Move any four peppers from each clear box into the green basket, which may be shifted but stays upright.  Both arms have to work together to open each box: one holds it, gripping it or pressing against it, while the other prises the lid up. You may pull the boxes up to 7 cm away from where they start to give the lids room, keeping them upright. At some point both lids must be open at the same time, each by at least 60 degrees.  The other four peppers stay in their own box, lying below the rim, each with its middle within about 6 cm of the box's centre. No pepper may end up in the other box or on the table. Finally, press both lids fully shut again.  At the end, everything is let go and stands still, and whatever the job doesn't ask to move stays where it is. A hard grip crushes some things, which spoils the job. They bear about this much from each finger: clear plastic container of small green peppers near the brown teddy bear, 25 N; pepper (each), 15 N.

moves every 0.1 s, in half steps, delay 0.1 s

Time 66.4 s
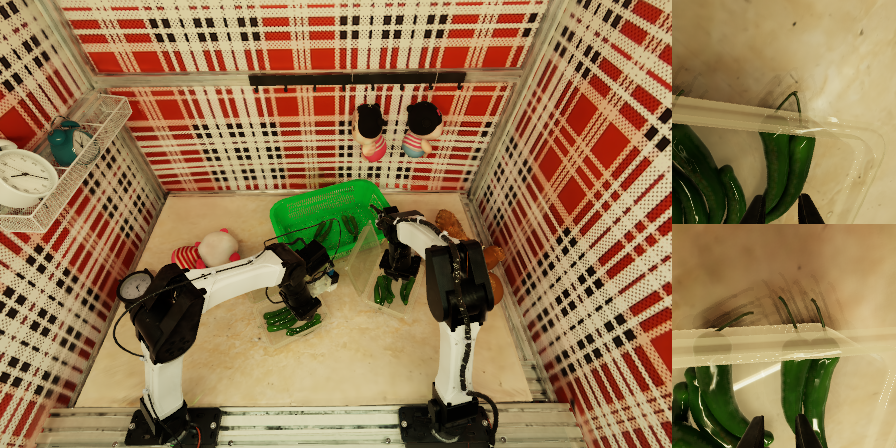C550 R544713370516599495590483459019 L476711342515599493563485424020

R521536507503500494500 L508558499498494500500
R521534507503500494500 L508556499
R519524509503500494500 L505548497495496503500
R520520505 L502540498495496503500
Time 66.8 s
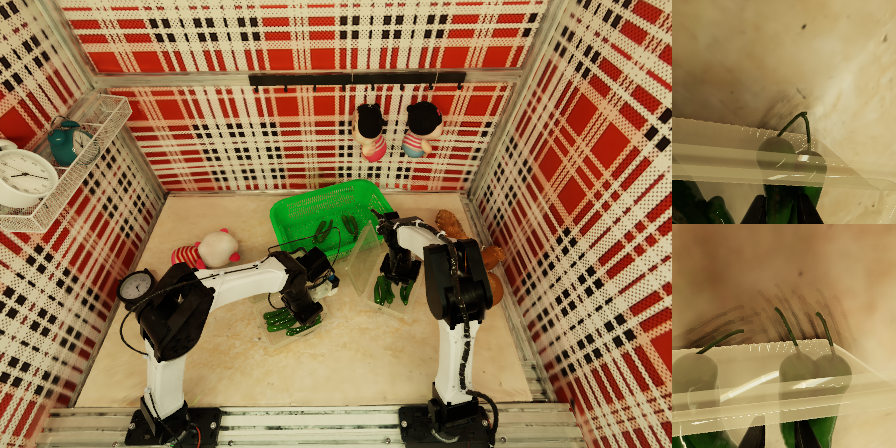C550 R544716370516599495589483459019 L477716342517598494563484424020

R518520504501500494506 L499530496495496505506
R520518505501500494506 L497528495493496505506
R520518505 L495528495493496505500
R520518501499500494500 L495528495493496505500
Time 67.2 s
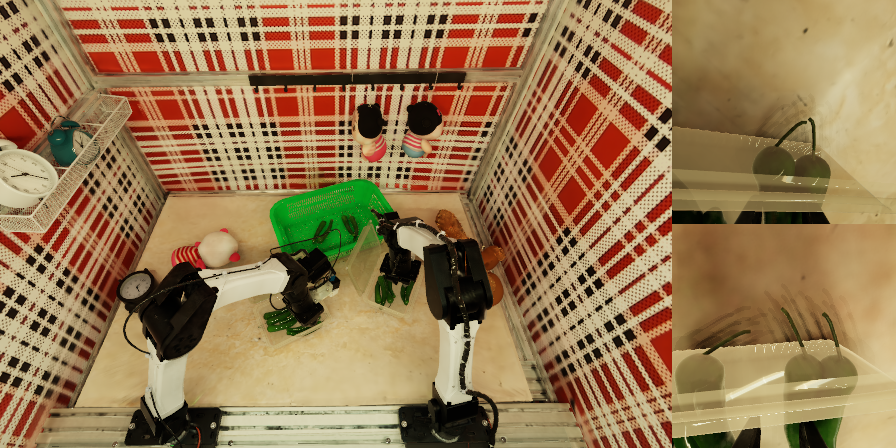C550 R544716371516599496589484458025 L477717342517598494563484424025

R520518501499500494500 L495524495495496505500
R520518501499500494500 L495524495495498505500
R520518501499500494500 L495524495495498505500
R520518501499500494500 L495522495495498505500
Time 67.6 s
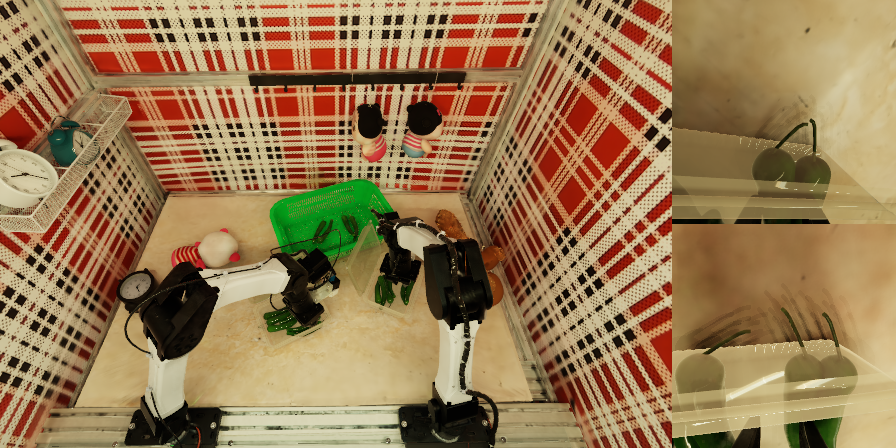C550 R544716371516599496589484458025 L478717342517598493564484425025

R518518500499500494495 L495522495495498505495
R520518501499500494495 L495522495495498505495
R518518500499500494495 L493522495495500505495
R516518502501500496495 L492522499497500506495
R516518502501500496495 L492522499497500506495
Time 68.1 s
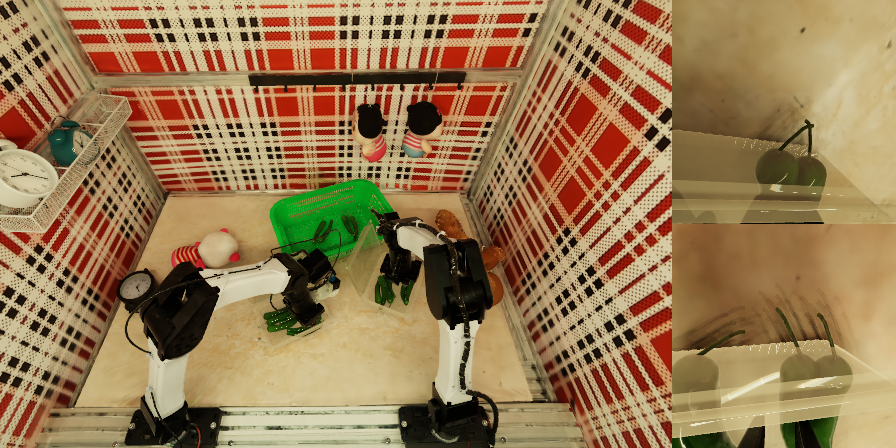C550 R545716370518598496589482459018 L478717342518598492564482425018

R514518504500500498495 L490522501499500508495
R512518504500500498495 L490522501499500508495
R511518506 L490522501499500508495
R509518505 L490522499499500508500
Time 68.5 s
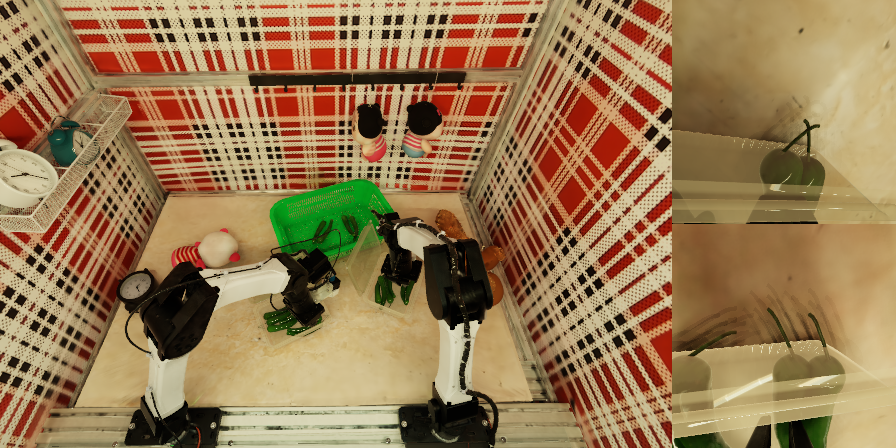C550 R546716370519598496589481459012 L478717342518598492564482425015

R509520505 L490522499499500508500
R509520505 L490522499499500508508
R509520505 L490522499499500508500
R507516507 L490518501499500508500
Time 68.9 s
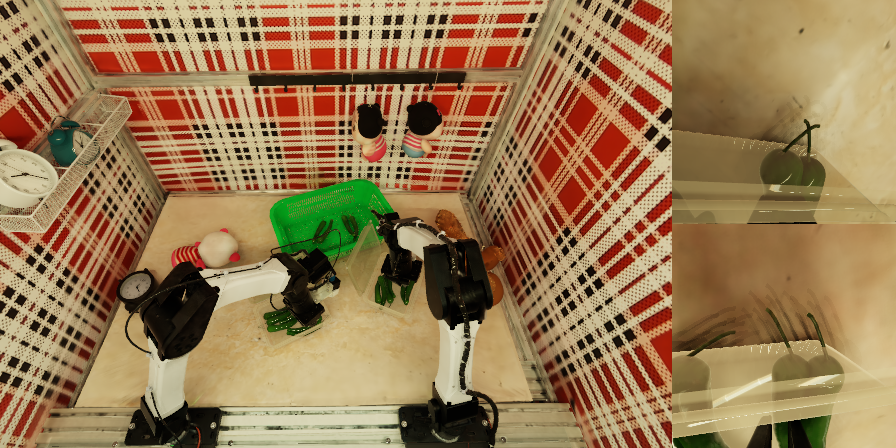C550 R546716370519598496589481459012 L478717342518598492564482425015

R507512507 L490516501499500508500
R505500507 L488502502499500508500
R503488508 L487490504499500506500
R499460510 L487462508
R494432513 L482434512
R489404509505498505500 L478404511503504506500
